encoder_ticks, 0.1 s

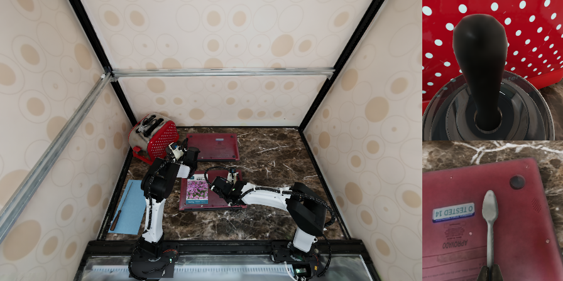R joints 59 105 64 -32 32 60, 272 -34 55, 58 -7 -81, -12 -99 0, 5. L joints -19 124 62 24 -61 -33, 483 285 61, 67 68 -29, 72 -70 0, 63. Camera -105 66 907, 63 0 -77, 0 -100 0
2715,3240,2771,1686,2414,2731,5,1828,3456,2755,2327,1357,1667,63

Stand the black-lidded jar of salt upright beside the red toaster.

2715,3247,2763,1697,2412,2731,0,1828,3456,2752,2332,1362,1673,85
